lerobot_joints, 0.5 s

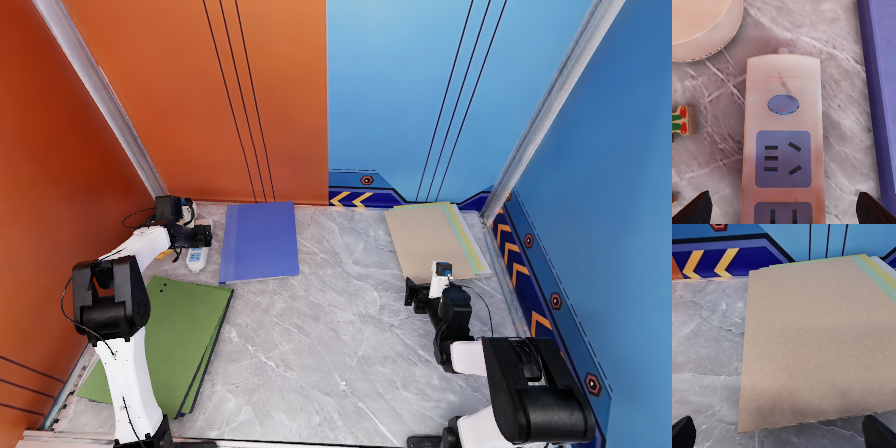R joints -1 90 19 49 -2 3, 379 -305 83, 93 2 -37, 0 -100 -7, 94. L joints 8 132 101 -25 3 3, 569 379 48, 58 4 -82, 8 -100 0, 81. Camera -56 -40 835, 65 -2 -76, -2 -100 1
{"right_j1.pos": -0.9, "right_j2.pos": 89.6, "right_j3.pos": 18.6, "right_j4.pos": 48.7, "right_j5.pos": -2.3, "right_j6.pos": 3.4, "right_grip.pos": 100, "left_j1.pos": 8.5, "left_j2.pos": 131.8, "left_j3.pos": 101.1, "left_j4.pos": -24.8, "left_j5.pos": 2.5, "left_j6.pos": 3.1, "left_grip.pos": 86}

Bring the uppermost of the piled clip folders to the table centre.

{"right_j1.pos": -0.9, "right_j2.pos": 89.6, "right_j3.pos": 18.6, "right_j4.pos": 48.7, "right_j5.pos": -2.3, "right_j6.pos": 3.4, "right_grip.pos": 100, "left_j1.pos": 10.5, "left_j2.pos": 117.4, "left_j3.pos": 101.2, "left_j4.pos": -39.2, "left_j5.pos": 4.0, "left_j6.pos": 6.0, "left_grip.pos": 85}
